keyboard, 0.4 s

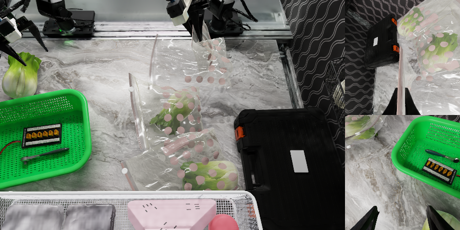R -409 535 416, 50 68 -54, -76 5 -65, 70. L 68 466 423, 31 63 -71, -87 49 5, 8. Camera 716, 0 92 38, 100 0 0

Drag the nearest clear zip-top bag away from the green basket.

R> d21 r1 s6 q8 l1 x5 L> d50 r5 w2 k1 q2 j1 x6
